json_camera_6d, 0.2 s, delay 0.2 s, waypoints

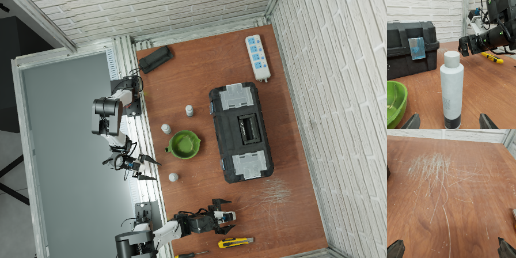R 159 369 1211, 89 -4 45, 15 97 -21, 94. L -163 183 1205, 96 29 -1, -29 95 -13, 61. Camera 1332, -1 -13 -99
{"right": {"position": [0.159, 0.369, 1.211], "rotation": [0.428, -0.257, -0.867, 0.149, 0.966, -0.213], "gripper": 0.094}, "left": {"position": [-0.163, 0.183, 1.205], "rotation": [0.028, -0.129, -0.991, -0.291, 0.948, -0.131], "gripper": 0.061}}

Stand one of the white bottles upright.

{"right": {"position": [0.159, 0.369, 1.211], "rotation": [0.428, -0.257, -0.867, 0.149, 0.966, -0.213], "gripper": 0.094}, "left": {"position": [-0.148, 0.191, 1.213], "rotation": [0.028, -0.123, -0.992, -0.287, 0.950, -0.126], "gripper": 0.060}}
